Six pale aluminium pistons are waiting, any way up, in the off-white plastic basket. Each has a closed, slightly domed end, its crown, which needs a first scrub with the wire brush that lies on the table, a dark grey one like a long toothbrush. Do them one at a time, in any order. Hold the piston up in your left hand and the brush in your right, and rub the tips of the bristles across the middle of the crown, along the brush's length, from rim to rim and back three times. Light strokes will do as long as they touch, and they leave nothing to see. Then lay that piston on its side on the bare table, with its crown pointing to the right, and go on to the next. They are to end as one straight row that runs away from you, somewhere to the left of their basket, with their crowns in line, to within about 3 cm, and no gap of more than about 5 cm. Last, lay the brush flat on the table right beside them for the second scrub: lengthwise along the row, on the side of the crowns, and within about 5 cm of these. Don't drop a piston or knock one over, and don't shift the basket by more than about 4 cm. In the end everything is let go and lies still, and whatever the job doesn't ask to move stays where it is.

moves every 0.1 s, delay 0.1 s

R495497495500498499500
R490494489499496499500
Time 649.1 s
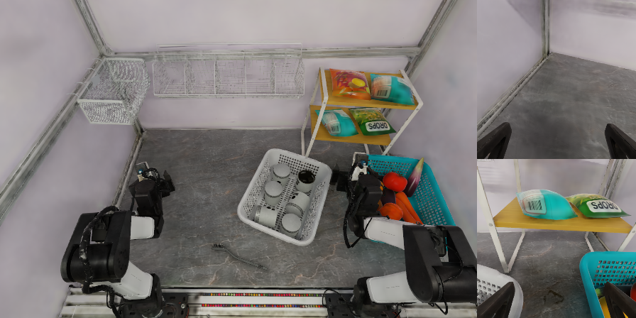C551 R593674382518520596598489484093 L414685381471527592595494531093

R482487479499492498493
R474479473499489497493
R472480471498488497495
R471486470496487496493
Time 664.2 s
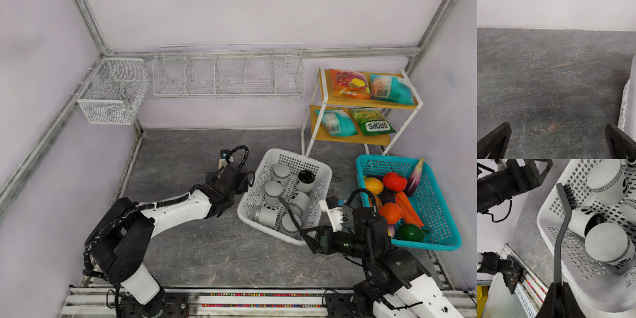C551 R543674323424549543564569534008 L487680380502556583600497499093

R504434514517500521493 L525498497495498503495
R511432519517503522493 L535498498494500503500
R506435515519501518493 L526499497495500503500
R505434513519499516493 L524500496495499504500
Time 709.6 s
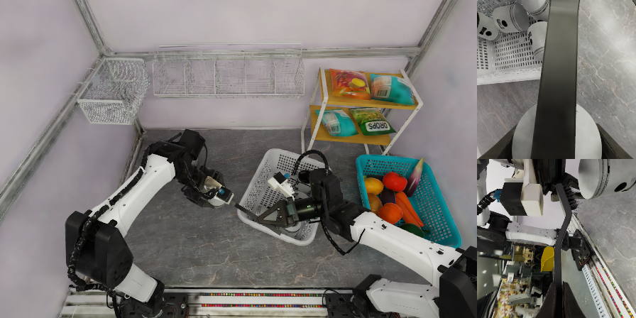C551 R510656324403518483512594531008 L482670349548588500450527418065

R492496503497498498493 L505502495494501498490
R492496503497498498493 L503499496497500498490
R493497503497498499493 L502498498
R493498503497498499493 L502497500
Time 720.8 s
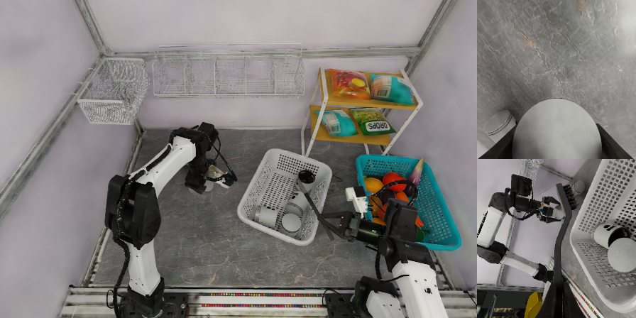C551 R555661329412517544530592524008 L465686373496600508472507404065

R528489527501520503493 L459511528503483530490
R528492528500520503493 L458510527503483530490
R523494523500516502493 L457509526503483531490
R518495518500513502493 L455507525503483531490
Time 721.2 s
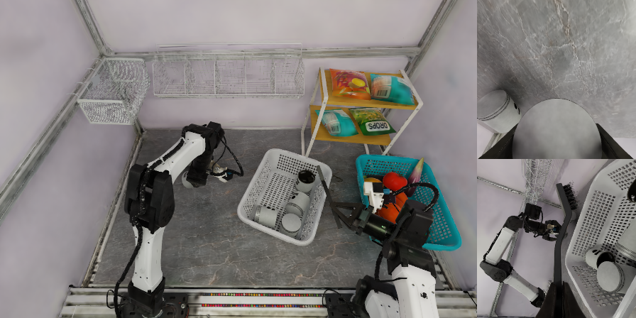C551 R564658336423514562533592520008 L458692384473596509484505401065

R510496511500507501493 L456507523502483530490
R505497506500504501493 L457507520502485529490
R502499503 L465501510501489523490
R501500502 L472503503500493519490
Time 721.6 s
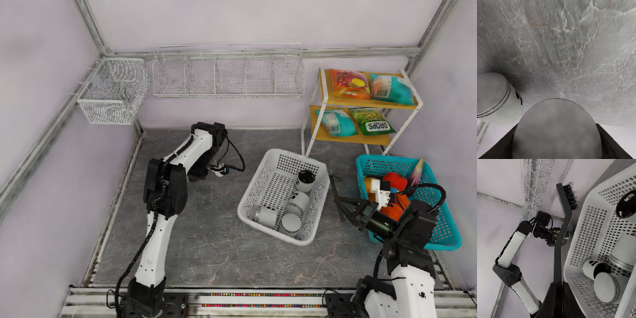C551 R567657340428513569533593517008 L450699394453588506498506400065

L477503501499495515490
L481504503500496513490
L483507503499497511490
L483506500499498510490
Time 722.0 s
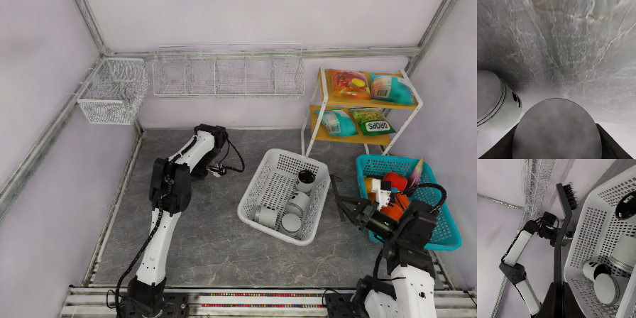C551 R567657340429513569533593517008 L447702396446584504502507400065

L485504501500499509490
L485502502500499509490
L486504501500499509490
L485506500499499509490
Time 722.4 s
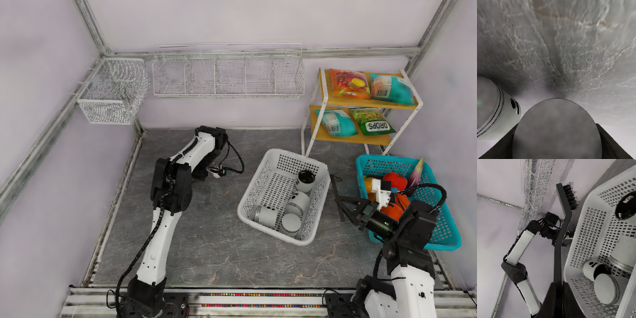C551 R567657340429513569533593517008 L447705396446584504503507400065

L486505500499500509490
L486505500499500509490
L486507500499499509490
L486507500499499509490
L486507500499499509490
L486507501499500509490
L486506501499500508490
L486506501499499508490
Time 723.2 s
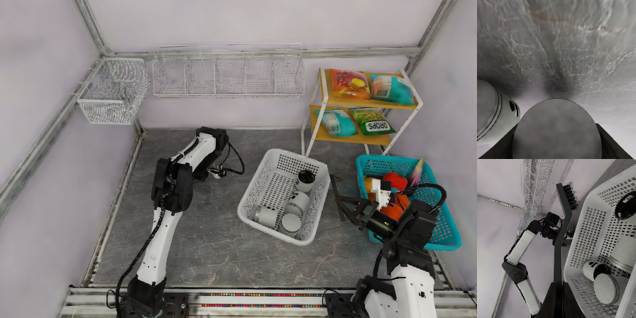C551 R568657340429513569533593517008 L447706396444583504503507400065

L486505500499499506490
L487505500499499505490
L500500500500500500490
L500500500
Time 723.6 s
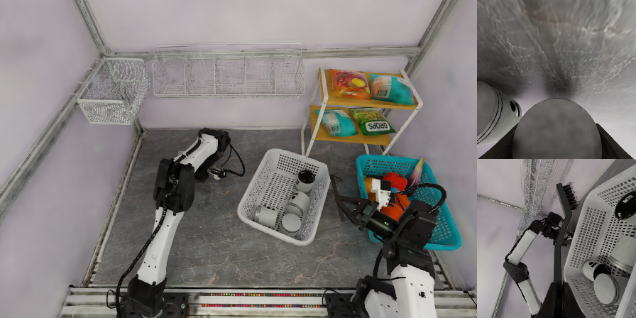C551 R568657340429513569533593517008 L447706397441581505501507400065

L500495498
L500495499
L500495499500500500514
L500495499500500500510
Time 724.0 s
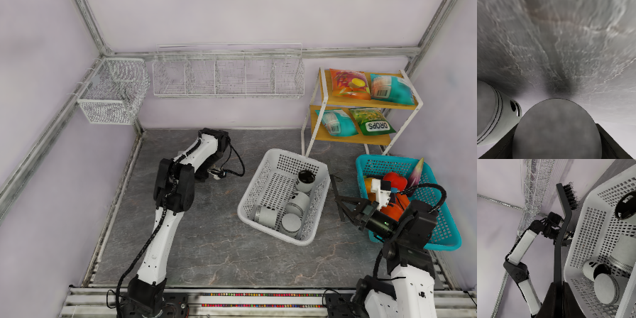C551 R568657340429513569533593517008 L446706397441580505501507400066

L500495499500500499507
L505492499
L508490498
L509490498
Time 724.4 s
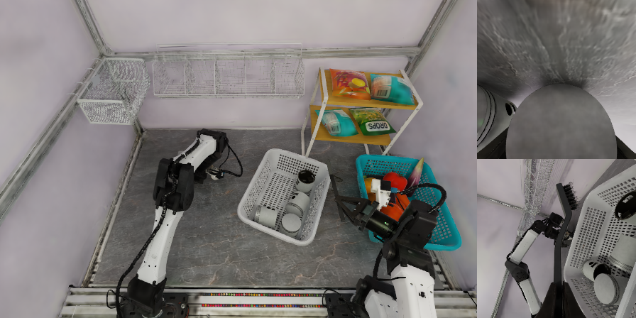C551 R568657340429513569533593517008 L444708397440580504503507400075

L507490498
L506490498
L506490498
L505486499
L504483500502500498500
L504475500504500499500
L505470499505500499500
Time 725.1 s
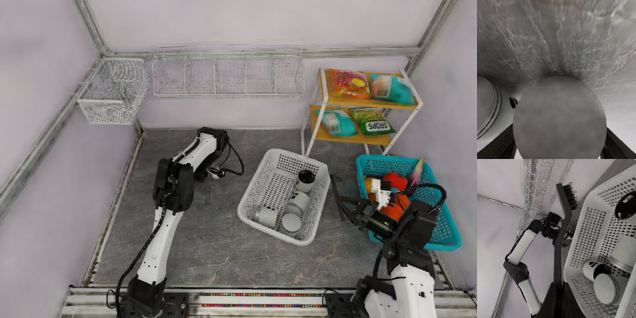C551 R568657340429513569533593517008 L446704397441581505502507400075

L510461498508500499500
L515455498511500498500
L524456493510502494500
L532459488508503491500
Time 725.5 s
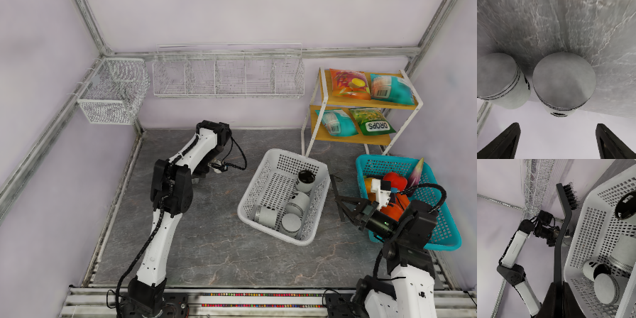C551 R568657340429513569533593517008 L450693396443582511501515401075

L536470483504505487500
L538481480499506485500
L536490479496506485500
L536495478494507485500
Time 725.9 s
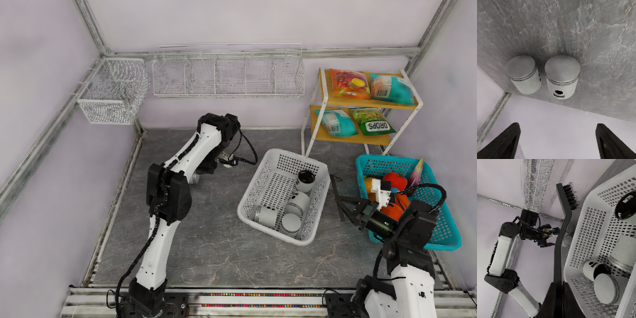C551 R568657340429513569533593517008 L461680392455587520497521402075

L538496477493508484500
L538494477494509484500
L540493476494509483500
L540493476494510483500
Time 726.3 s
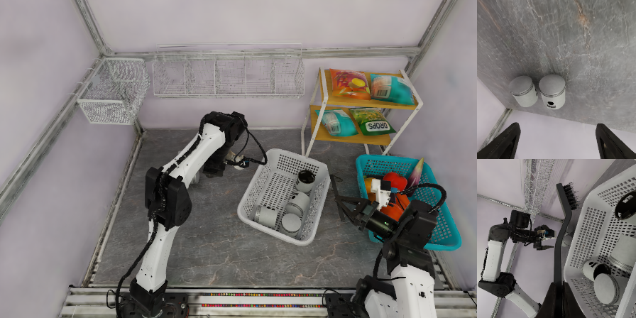C551 R568657340429513569533593517008 L473676385470594519493518402075

L540495478493509483500
L541499477493510484500
L542502476493510483500
L543502477495510483500
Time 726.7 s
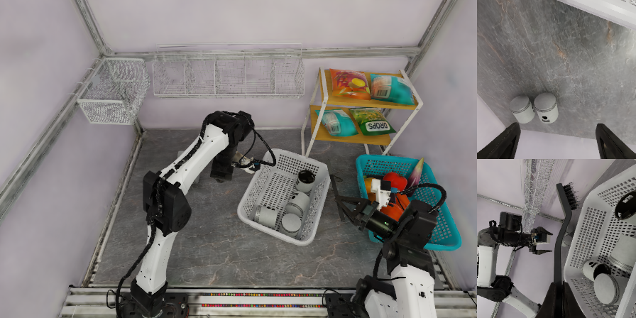C551 R568657340429513569533593517008 L484673377486598515486513402075

L545504477495510482500
L547505479496510481500
L548508480496510481500
L549509480496510480500
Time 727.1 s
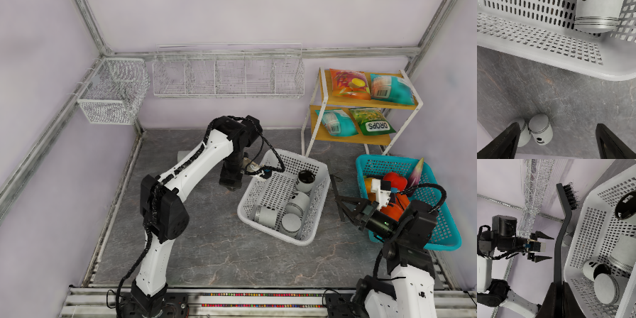C551 R568657340429513569533593517008 L495673367501600509479509403075

L551507481497510480500
L550506482497510479500
L551507483495510479500
L551508482493511478500
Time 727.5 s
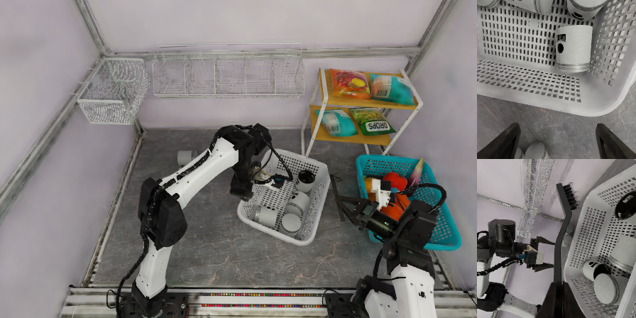C551 R568657340429513569533593517008 L508675359517599503471507405075

L544508487493510481500
L545511484491512481500
L547514483489513480500
L539516486490511484500
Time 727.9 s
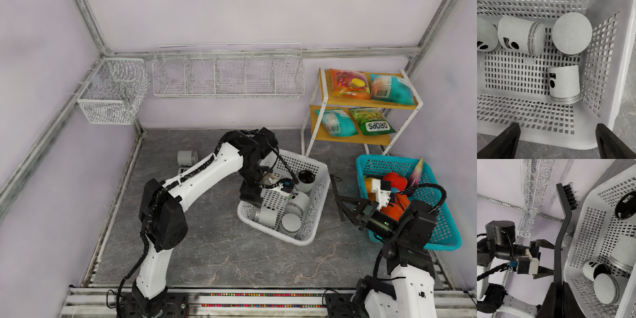C551 R568657340429513569533593517008 L518674353532595494464506407075

L541522484488512484500
L540525484487512485500
L538525485487512486500
L536524486488511487504
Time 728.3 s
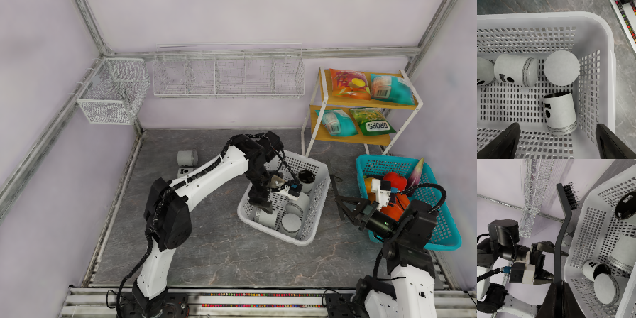C551 R568657340429513569533593517008 L527676347542589481456502410075

L532520488490510487500
L530515491492509487500
L527512492493508488500
L524513494493507489500
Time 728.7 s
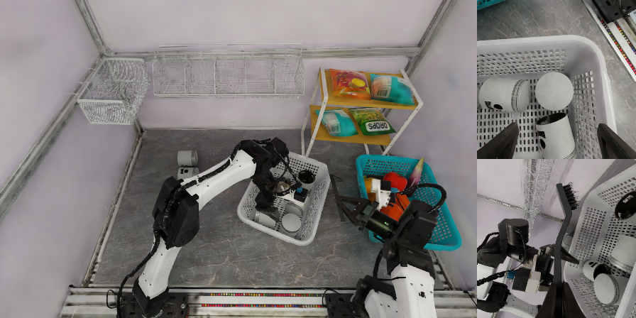C551 R568657340429513569533593517008 L534679343547583471450498414078

L522513496494506491500
L521512497495506491500
L520511497496506491500
L520510497496506491500
